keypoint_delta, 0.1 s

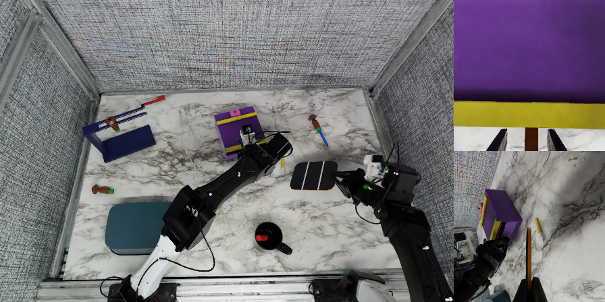R 320 762 290, -48 58 66, 50 80 -33, 4. L 71 860 398, -17 83 54, 96 1 29, 35. Camera 914, 0 90 44, 100 0 0

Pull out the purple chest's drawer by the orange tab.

R500500500502504498498497501 L501500503506499502497500501
